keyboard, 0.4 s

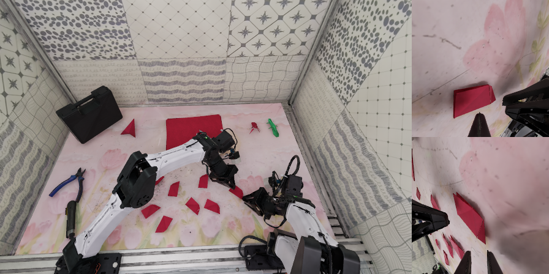R 156 765 297, -63 66 40, 55 75 -37, 17. L 107 758 352, 54 77 -35, 67 -64 -38, 0. Camera 794, 0 79 62, 100 0 0

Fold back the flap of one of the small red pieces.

R> d1 f9 w1 e2 x1 L> d10 f8 s3
